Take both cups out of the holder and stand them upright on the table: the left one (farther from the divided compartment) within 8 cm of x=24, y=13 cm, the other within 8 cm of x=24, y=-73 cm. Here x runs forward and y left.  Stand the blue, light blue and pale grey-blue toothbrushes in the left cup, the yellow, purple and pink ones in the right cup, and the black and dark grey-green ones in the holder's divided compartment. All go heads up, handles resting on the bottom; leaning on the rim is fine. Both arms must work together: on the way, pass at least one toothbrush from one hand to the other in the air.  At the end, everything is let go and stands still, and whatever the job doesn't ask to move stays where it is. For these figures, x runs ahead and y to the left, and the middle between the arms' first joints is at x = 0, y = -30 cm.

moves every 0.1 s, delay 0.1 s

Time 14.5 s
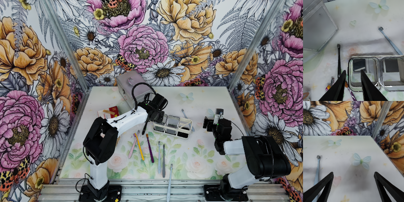C550 R597699382515536592599493487094 L508694382517585550595499470033

L494510503
L494507503
L494506503
L493506503500500501467
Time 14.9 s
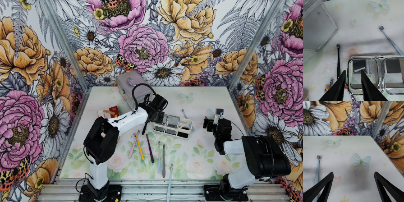C550 R597699382515536592599493487094 L509695382517585550595499470033

L494504502500500501467
L496502501500500501487
L499502499
L499502499
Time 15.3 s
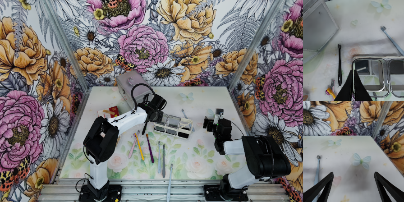C550 R597699382515536592599493487094 L507696383516585550595499470004

L498502499
L498502498
L498502498
L498502498
L498502498
L498502498
L498502498
L498500498
L498499498
L498494498
L498490498
L498483498
L498475498
L499467500
L501461502
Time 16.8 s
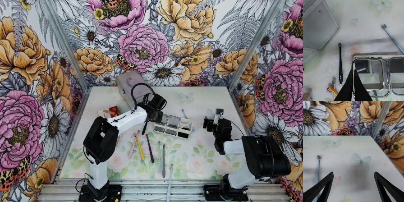C550 R597699382515536592599493487094 L507695382515586548595501469004

L502457503503500498496
L501455502503500498496
L501452502503500498496
L501448502503499497496
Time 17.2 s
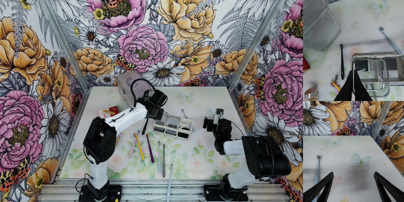C550 R597699382515536592599493487094 L507688382514587547595501469004

L501446502503499497496
L500448500503499498496
R495498500499500500460 L499452499
R489496499497501501460 L498456499
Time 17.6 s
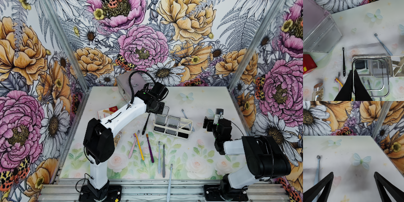C550 R596699382515537592599493487084 L508675383516586549595501469004

R476490498494501502460 L498464499
R467481499493503503477 L498471498
R476482501495504503487 L497480498
R478487498492507503500 L498483499
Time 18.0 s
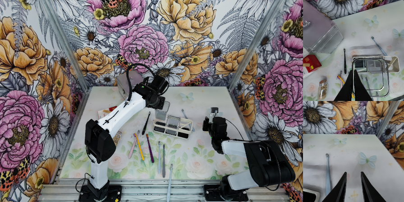C550 R587695382511541591599494491033 L508666383516585550595500469004

R477494494488508503500 L499483500
R470489494488508503500 L500481501
R466484495490509503500 L498480501502499498496
R469487493489511502500 L497479501503499498496
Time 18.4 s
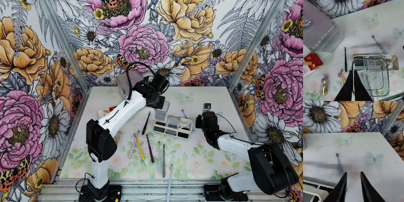C550 R575692382511549586599496490032 L507665383515587548595501469004

R471491491489512501500 L496480501503498498496
R472497491489512500500 L487482500503497498496
R472502491490513500500 L478481499503495497496
R472502491491512499500 L471481498504494497496
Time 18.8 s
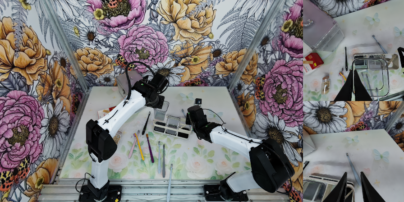C550 R561686381513556582599499485032 L505665382513587547595502470004

R471500492493511499500 L463478494505492496496
R471498493494510499500 L460474493507492495496
R470497494495509499500 L458473493508491495496
R482498495496508499500 L471474497508493495496
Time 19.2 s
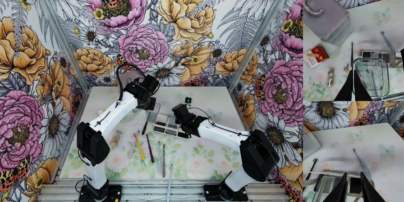C550 R548686380516563576598499480032 L493666380508589545597503477004

R482499495496507499500 L472479498508494495496
R480499495495507498500 L469484497507494496496
R469497496494506499500 L461487494506494496496
R477498496496505498500 L471482497507495496496
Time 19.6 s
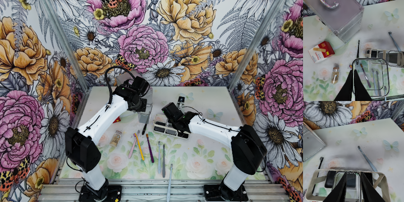C550 R538686380517567573597500477032 L481667377505589546599503484004

R483499494495506498500 L474482496508497495496
R484500494494507498500 L473486495508498495496
R476499495493507498500 L465491492507497496496
R482500494494505498500 L473487496507498496496
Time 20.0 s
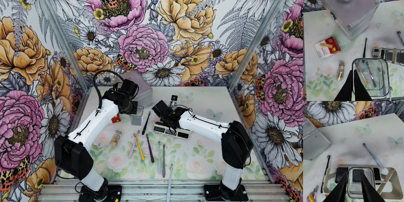C550 R528685380518570569597501474032 L470669374502588547599503490004

R495503493495504497500 L476486497508498496496
R506505493496503496500 L475489497508498496496
R505503496497502497500 L467494493507496497496
R503502498499502498500 L475489496507497497496
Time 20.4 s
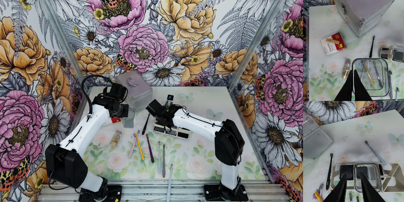C550 R525685379520573566596500471032 L458672371500588547600502495004

R502501499 L476489497508496497496
L475491497508495497496
L467496493508493497496
L475492496508495498496
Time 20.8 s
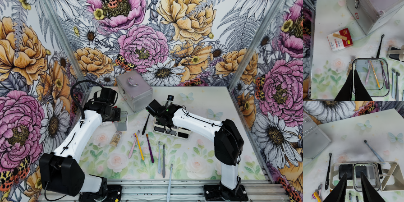C550 R525685378521573565595499470032 L448675368497588547600502502004

L476491497508494498496
L474492498508493498496
L466496494508491498496
L474493496508493499496
